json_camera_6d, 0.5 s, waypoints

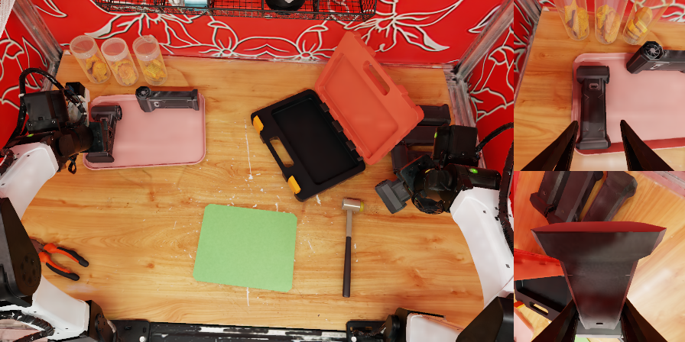R 336 28 811, 5 2 100, 55 84 -5, 50. L -377 -90 880, 1 -22 98, 100 -3 -2, 60. Camera 852, 2 -41 -91
{"right": {"position": [0.336, 0.028, 0.811], "rotation": [0.835, -0.549, -0.027, 0.548, 0.835, -0.047], "gripper": 0.050}, "left": {"position": [-0.377, -0.090, 0.880], "rotation": [-0.032, -0.975, -0.221, 0.999, -0.029, -0.020], "gripper": 0.060}}

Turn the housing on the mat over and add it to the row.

{"right": {"position": [0.400, 0.034, 0.840], "rotation": [0.994, 0.036, 0.102, 0.008, 0.914, -0.406], "gripper": 0.008}, "left": {"position": [-0.384, -0.084, 0.886], "rotation": [-0.029, -0.976, -0.217, 0.999, -0.035, 0.026], "gripper": 0.060}}
